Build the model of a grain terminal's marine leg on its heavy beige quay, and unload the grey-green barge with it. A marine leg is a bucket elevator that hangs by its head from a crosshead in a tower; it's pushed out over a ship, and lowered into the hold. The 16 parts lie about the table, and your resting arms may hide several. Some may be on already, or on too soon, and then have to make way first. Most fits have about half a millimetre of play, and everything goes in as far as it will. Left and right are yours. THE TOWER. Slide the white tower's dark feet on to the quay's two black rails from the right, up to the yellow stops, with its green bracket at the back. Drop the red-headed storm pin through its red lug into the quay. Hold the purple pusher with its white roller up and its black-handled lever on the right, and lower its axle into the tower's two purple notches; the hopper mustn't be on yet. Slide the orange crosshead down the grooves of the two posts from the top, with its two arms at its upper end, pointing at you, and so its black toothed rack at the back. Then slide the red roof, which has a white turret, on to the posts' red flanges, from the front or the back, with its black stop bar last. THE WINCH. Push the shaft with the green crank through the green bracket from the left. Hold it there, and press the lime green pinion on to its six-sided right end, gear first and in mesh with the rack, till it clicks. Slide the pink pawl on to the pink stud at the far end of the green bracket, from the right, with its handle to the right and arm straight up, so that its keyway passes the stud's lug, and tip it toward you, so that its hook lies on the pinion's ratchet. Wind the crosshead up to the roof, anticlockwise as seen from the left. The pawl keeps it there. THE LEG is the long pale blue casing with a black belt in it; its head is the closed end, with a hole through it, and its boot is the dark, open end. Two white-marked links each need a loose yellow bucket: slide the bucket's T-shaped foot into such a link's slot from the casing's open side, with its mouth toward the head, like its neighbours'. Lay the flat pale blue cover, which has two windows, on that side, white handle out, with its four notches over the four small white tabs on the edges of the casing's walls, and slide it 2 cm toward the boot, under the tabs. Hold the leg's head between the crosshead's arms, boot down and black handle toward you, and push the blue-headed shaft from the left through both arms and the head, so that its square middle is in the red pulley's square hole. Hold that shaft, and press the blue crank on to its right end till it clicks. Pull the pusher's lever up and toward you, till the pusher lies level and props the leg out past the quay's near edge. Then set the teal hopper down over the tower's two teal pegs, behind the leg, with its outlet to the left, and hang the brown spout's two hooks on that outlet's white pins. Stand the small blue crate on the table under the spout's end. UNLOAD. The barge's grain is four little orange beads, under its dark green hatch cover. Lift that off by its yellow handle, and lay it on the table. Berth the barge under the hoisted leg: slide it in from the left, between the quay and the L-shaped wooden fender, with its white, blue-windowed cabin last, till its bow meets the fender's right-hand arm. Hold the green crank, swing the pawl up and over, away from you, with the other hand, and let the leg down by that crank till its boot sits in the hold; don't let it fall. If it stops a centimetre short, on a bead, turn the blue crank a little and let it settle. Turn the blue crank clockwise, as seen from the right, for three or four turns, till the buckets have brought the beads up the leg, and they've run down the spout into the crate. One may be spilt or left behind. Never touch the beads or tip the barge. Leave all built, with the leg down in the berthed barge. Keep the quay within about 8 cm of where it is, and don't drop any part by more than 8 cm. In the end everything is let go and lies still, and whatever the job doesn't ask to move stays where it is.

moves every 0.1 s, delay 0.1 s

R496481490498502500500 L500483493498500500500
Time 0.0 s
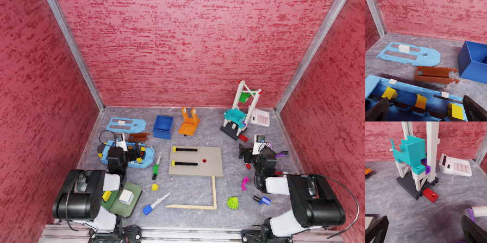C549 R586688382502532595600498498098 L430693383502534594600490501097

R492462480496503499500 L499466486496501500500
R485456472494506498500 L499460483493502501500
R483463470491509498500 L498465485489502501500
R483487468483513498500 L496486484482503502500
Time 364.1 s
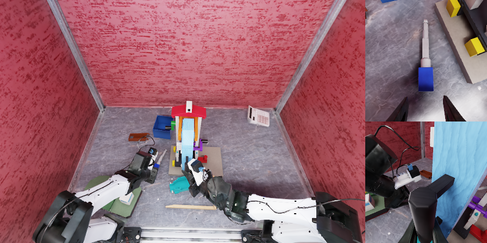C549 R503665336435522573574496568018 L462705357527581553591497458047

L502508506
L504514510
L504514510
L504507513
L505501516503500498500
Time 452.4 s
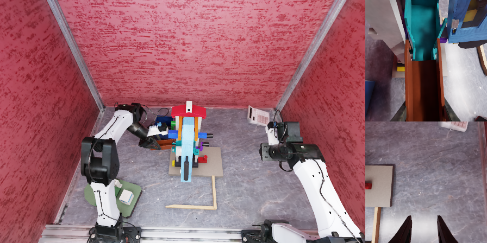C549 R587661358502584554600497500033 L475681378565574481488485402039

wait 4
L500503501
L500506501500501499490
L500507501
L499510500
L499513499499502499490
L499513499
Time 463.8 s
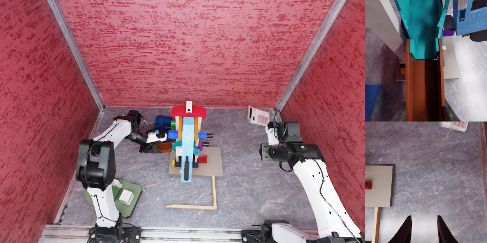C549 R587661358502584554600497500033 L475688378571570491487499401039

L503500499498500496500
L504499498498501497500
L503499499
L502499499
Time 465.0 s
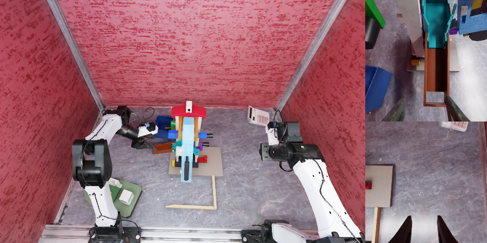C549 R587661358502584554600497500033 L466681383574567495496497400053

L486491538496473507500
L485491542498471508500
L485494543498470508500
L486497542498469508473
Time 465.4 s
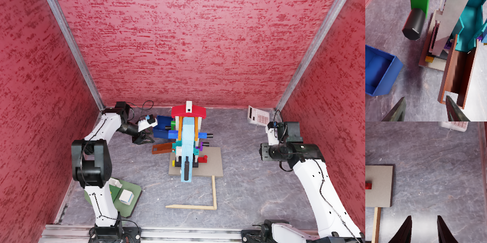C549 R587661358502584554600497500033 L463681390571570506518490402053

L488497542499469509473
L491500542500468509486
L494502541501468509500
L496505539501468508500
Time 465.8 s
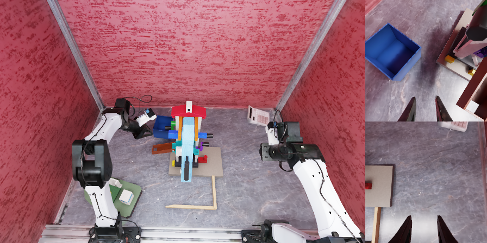C549 R587661358502584554600497500033 L460682399563575520545486412027

L496508538500468508500
L494510537499467508500
L493513538499467508500
L493512539500467508500
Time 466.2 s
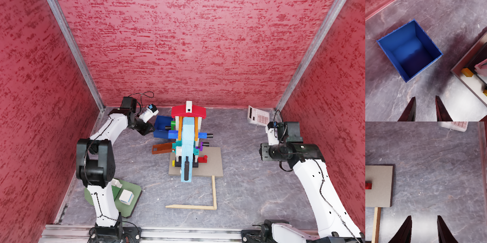C549 R587661358502584554600497500033 L460686406551580532567486427027

L492507541501467508500
L492498535504474507500
L492496533505476506500
L493496530505477506500
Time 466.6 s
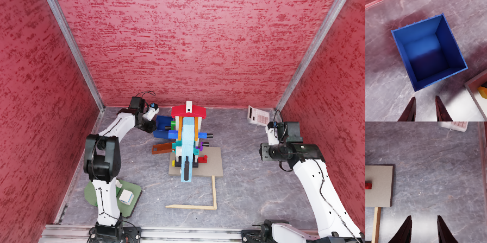C549 R587661358502584554600497500033 L460691412537585537583487446027

L494497531505478506500
L496496526505483505500
L495496523505485505500
L495495521505486505500
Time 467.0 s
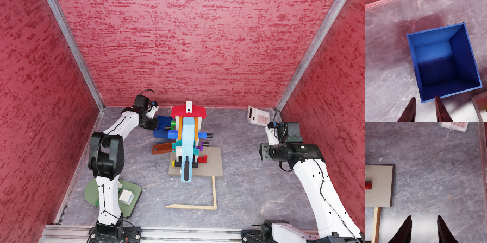C549 R587661358502584554600497500033 L459693416528587541591490460027

L495495520505486505500
L497496519504486505500
L497497518503486505500
L496497518503487505500
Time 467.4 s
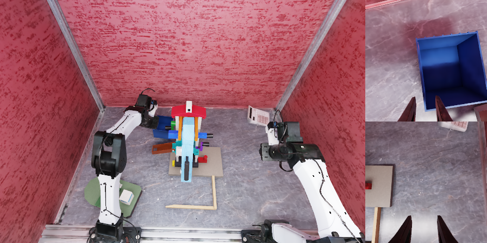C549 R587661358502584554600497500033 L459694418523587543594491468027

L496496514504489505500
L496495511504492504500
L496493509505494504500
L497493510505495504500
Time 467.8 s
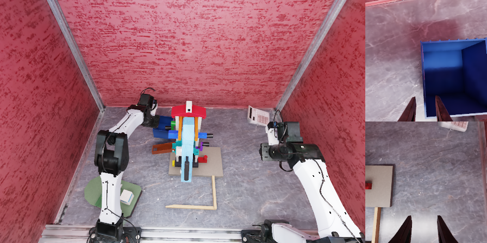C549 R587661358502584554600497500033 L459695420519588543596492475027

L498493510505496504500
L498492510505496503500
L499493510505497503500
L499494508504498502500
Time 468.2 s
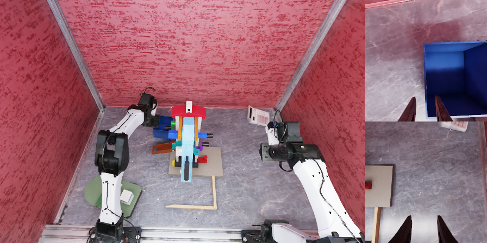C549 R587661358502584554600497500033 L458694421516588545597494477027

L499496506503498501500
L499498504
L500499502
hold
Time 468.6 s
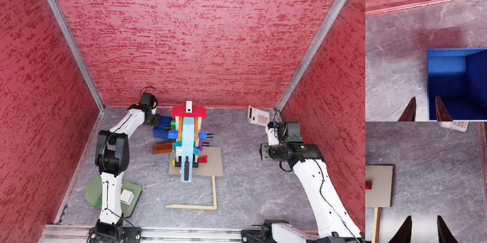C549 R587661358502584554600497500033 L458693422514587548598496479027

hold
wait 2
L502509504
L503515507
L504518508
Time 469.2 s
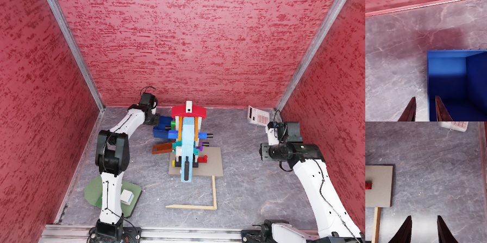C549 R587661358502584554600497500033 L458693423514587548598497479027

L504518507
L503512507
L503506507
L502504507
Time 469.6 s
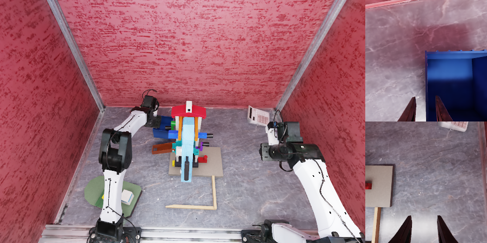C549 R587661358502584554600497500033 L459700425513587547598496479027

L502505506
L502505505
L501506504
L501506503
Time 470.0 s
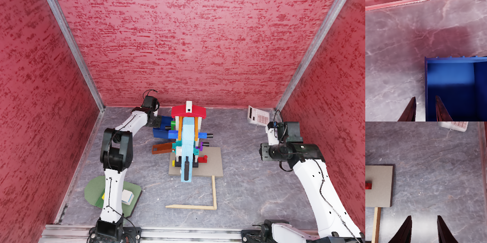C549 R587661358502584554600497500033 L459702427514587548598496479027

L501504502
L501502501
hold
hold
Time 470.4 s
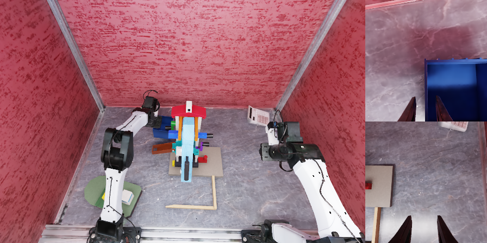C549 R587661358502584554600497500033 L459703427514587548598496479027

hold
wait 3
L500500500499501499473
L500500500499501499473
L499500500499501500490
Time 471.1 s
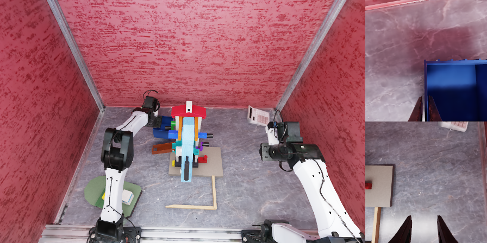C549 R587661358502584554600497500033 L460703428514587548598496479006

L499501498
L499500498
L499500498
L499500498
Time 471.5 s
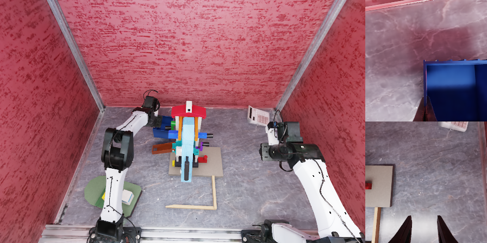C549 R587661358502584554600497500033 L460703428514587548598496478002

hold
hold
hold
L500486499
L500471499
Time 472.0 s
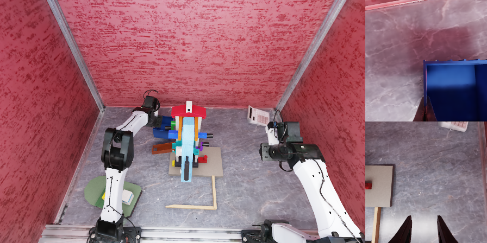C549 R587661358502584554600497500033 L460703428514587547597496478002

L489468490500498500499
L479471481500496501499
L475478474499496502499
L467475472500494502499
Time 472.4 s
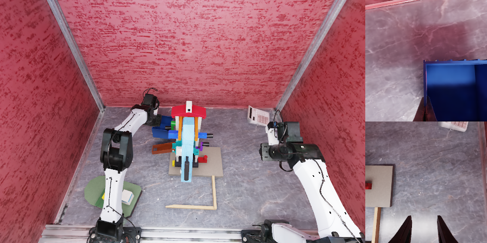C549 R587661358502584554600497500033 L458699424513589543598496478002

L463472475503493502499
L460473472503493503499
L468476480504494502499
L469477481504494503499
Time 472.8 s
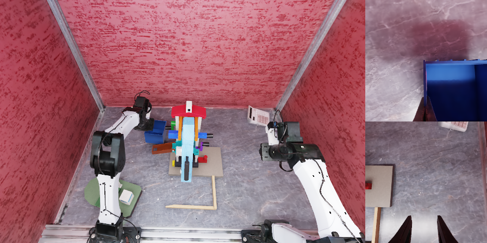C549 R587661358502584554600497500033 L449697414510591540599496483002

L467479479504494503499
L463481472503494504499
L467479479504494503499
L468479479505495503499
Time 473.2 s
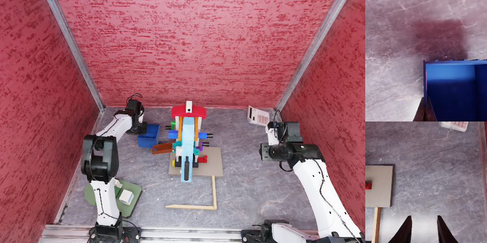C549 R587661358502584554600497500033 L440696406506592537599498488002

L469481476504495503499
L466485468503495504499
L473484478504495503499
L484489475506498501499
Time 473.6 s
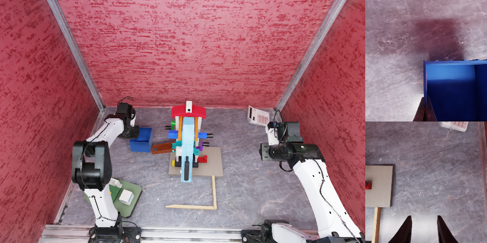C549 R587661358502584554600497500033 L431694398503593537600499493002

L495495470509500500499
L500501461509501498499
L502497469511501497499
L502493482513501497499
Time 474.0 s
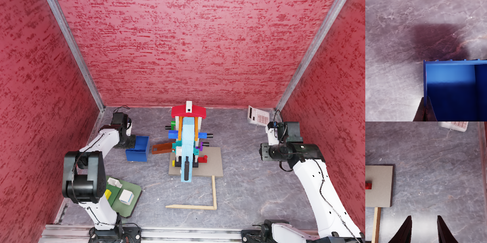C549 R587661358502584554600497500033 L429696386503593536600500493002

L502493490514501497499
L502495490512501497499
L501493496510501498499
L503494499509500499499
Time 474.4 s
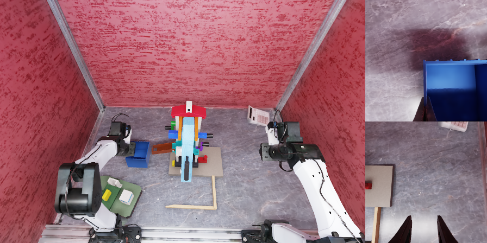C549 R587661358502584554600497500033 L431699378507591541599497490002

L504495502509500499499
L505497499508499499499
L505497500507499499499
L506495503507499499499
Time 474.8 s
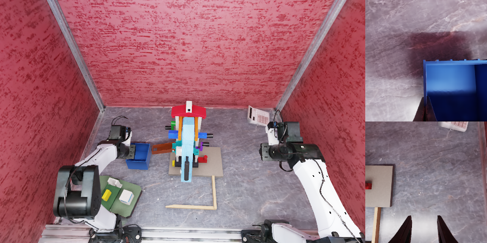C549 R587661358502584554600497500033 L431701376508590543599496490002

L508495504507499499499
L508496504506498499499
L506498502506498499499
L503497502505497500499
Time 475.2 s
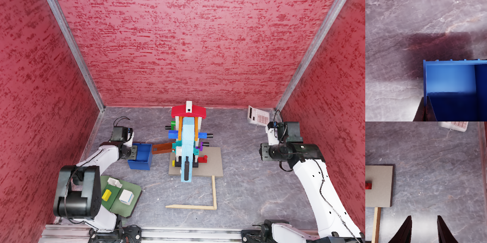C549 R587661358502584554600497500033 L433701377509589545599496488002

L500497502505497500499
L500495502505497500499
L499495502505498500499
L499495501504498500499
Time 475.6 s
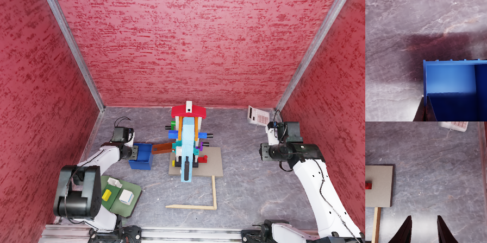C549 R587661358502584554600497500033 L434702377509589545599496488002

L499495501504498500499
L499495501504498500499
L499494502504498500499
L500495502
